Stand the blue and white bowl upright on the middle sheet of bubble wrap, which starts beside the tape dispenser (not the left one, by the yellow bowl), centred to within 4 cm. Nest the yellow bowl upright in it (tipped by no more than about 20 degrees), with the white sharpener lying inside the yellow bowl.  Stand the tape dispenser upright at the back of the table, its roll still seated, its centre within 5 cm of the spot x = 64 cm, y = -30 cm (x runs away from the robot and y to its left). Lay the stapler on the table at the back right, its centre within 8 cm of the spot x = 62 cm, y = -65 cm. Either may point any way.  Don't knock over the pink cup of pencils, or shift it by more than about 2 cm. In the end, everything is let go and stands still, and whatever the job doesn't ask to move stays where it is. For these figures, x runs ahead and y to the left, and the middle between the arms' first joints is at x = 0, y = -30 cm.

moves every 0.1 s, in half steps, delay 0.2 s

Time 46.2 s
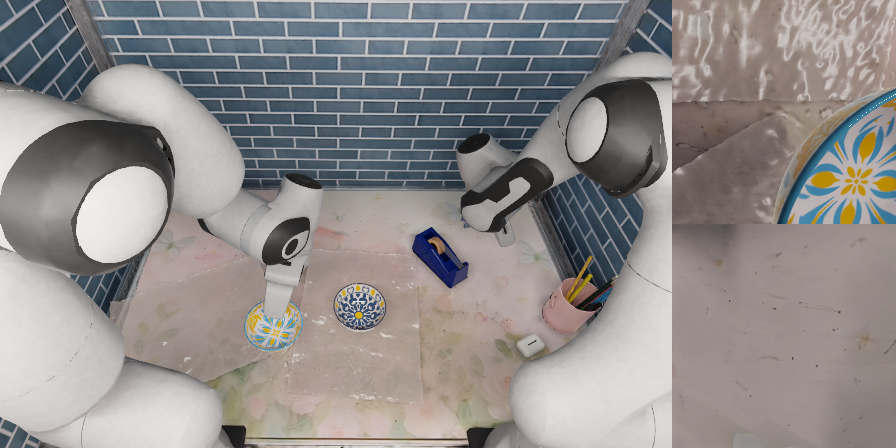C549 R604695411543590493494510599062e590563334 L470688356476592469495467406003e443549305

R505488433495482523500 L562492525500514502500
R506490432496484524500 L562494525500514500500
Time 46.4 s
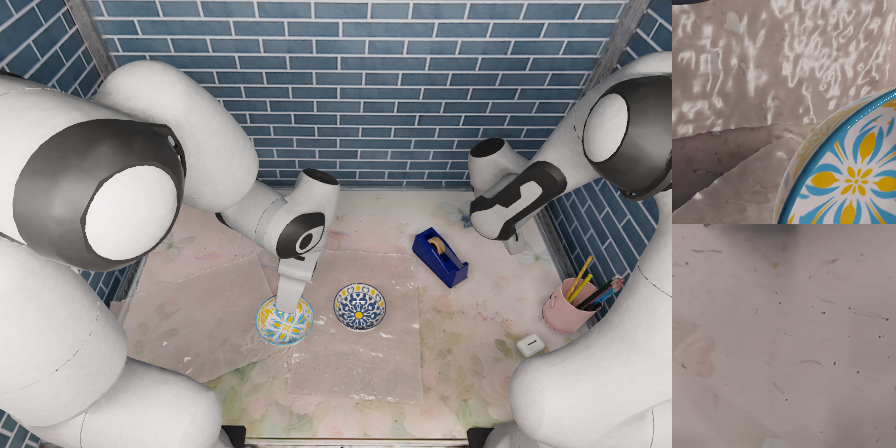C549 R605694404537592493488512599062e592560329 L476687359474592470489466406003e445550308

R506492432495486521500 L561494522498516501500
R503494433495486519500 L563496521498518501500
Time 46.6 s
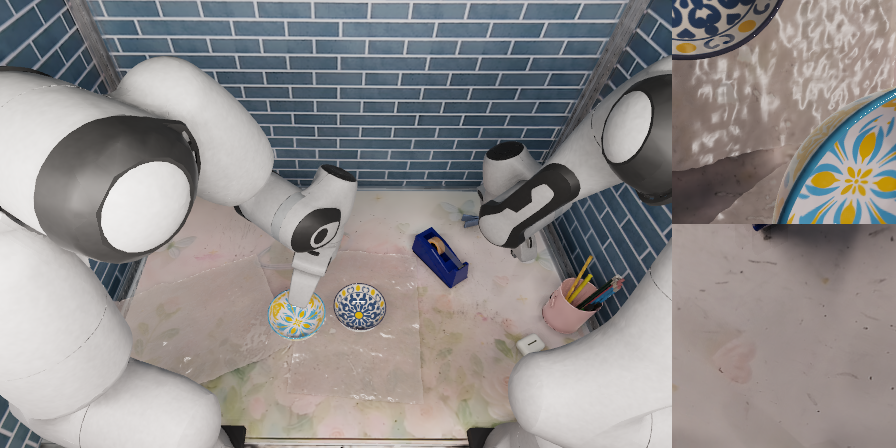C549 R605693399532595494482512598062e593558325 L481686361473592471486466407003e447551310

R505494433496486518500 L562496525498520501500
R505496433497486520500 L562498523498522500500
